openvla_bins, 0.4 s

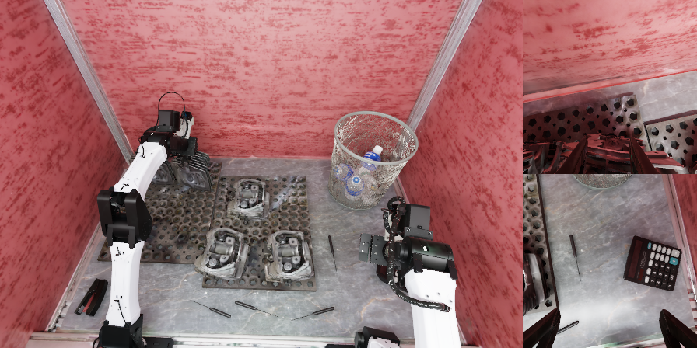R 317 203 728, 11 24 96, 98 15 -15, 90. L -260 -103 1036, 16 -5 99, 97 17 -15, 35. Camera 882, 0 -67 -74

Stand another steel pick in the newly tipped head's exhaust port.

128 128 128 128 128 128 255 125 128 105 135 130 126 103
